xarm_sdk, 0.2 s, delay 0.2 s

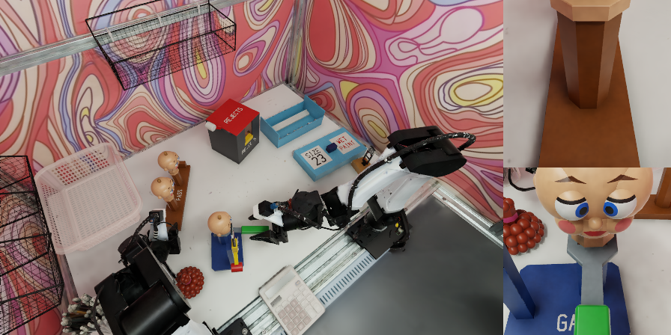R 188 50 99, 49 78 -38, 84 -54 -1, 55. L 373 248 31, 72 -51 -46, -57 -82 1, 36. Camera -49 218 805, 48 -33 -81, -59 -81 -1
right.set_servo_cartesian([188.1, 49.8, 98.8, -179.1, -67.6, 56.7])
right.set_gripper_position(502)
left.set_servo_cartesian([372.7, 248.4, 30.8, 178.7, -62.5, -33.7])
left.set_gripper_position(328)

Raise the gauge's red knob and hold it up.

right.set_servo_cartesian([166.5, 62.3, 143.2, -122.8, -61.8, -3.2])
right.set_gripper_position(513)
left.set_servo_cartesian([372.7, 248.4, 30.9, 178.7, -62.6, -33.9])
left.set_gripper_position(0)
